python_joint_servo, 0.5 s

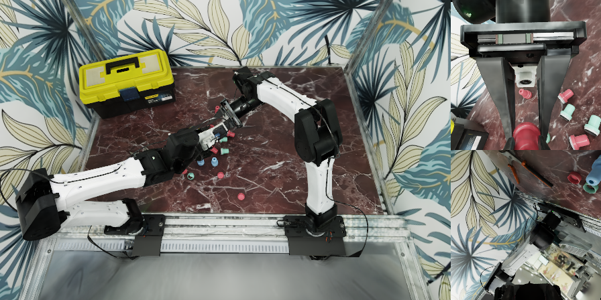R joints 30 118 98 -61 -67 58, 287 39 187, -41 83 -38, -57 -56 -61, 24. L joints -57 64 38 0 -29 30, 259 48 206, 82 -41 -41, -57 -53 -62, 17. Camera -159 -24 879, 46 2 -89, 1 -100 -2
right.servo_j([0.519, 2.053, 1.703, -1.065, -1.172, 1.012])
right.gripper.move(0.024)
left.servo_j([-1.002, 1.124, 0.666, 0.007, -0.506, 0.521])
left.gripper.move(0.017)

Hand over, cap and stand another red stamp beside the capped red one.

right.servo_j([0.499, 2.063, 1.725, -1.116, -1.170, 0.962])
right.gripper.move(0.044)
left.servo_j([-1.013, 1.109, 0.665, -0.012, -0.523, 0.511])
left.gripper.move(0.000)
